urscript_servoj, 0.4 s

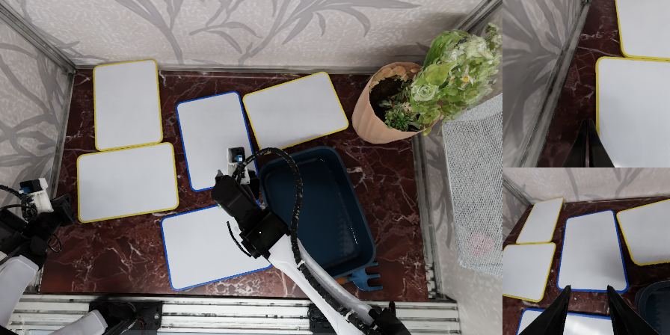R joints 45 105 73 -13 14 31, 381 19 130, 67 31 -68, 22 -95 -22, 50. L joints 42 92 38 4 22 21, 316 499 37, 69 11 -72, 20 -98 4, 0. Camera 252 -37 828, 20 0 -98, 2 -100 0
servoj([0.7924, 1.8323, 1.2808, -0.2217, 0.2525, 0.5469]) # right
rq_move(115) # right
servoj([0.7268, 1.6041, 0.6547, 0.0629, 0.3824, 0.3641]) # left
rq_move(255) # left

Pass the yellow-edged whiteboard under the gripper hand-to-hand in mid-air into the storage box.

servoj([0.9317, 2.2552, 1.8458, -0.5458, 0.2422, 0.7517]) # right
rq_move(137) # right
servoj([0.7316, 1.6113, 0.6781, 0.0298, 0.4126, 0.3813]) # left
rq_move(254) # left
